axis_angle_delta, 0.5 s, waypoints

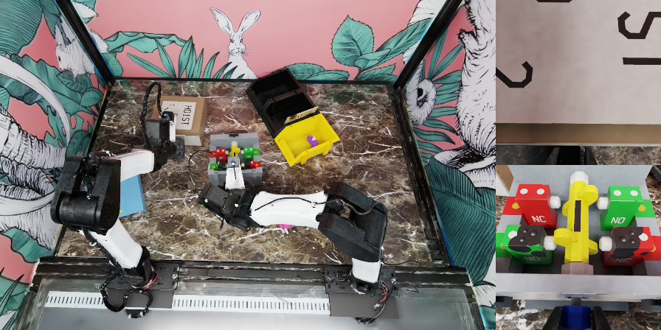R 265 52 74, 76 6 -64, 8 -100 0, 21. L 419 267 38, 64 -3 -77, -4 -100 0, 18. Camera -97 6 875, 47 1 -88, 2 -100 0

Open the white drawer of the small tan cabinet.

right position: -0.1 0.0 -0.3; rotation: 0.47 0.80 0.38 0.8; gripper: 0.0
left position: -4.0 0.1 -0.2; rotation: -0.67 -0.52 -0.53 0.7; gripper: 0.0
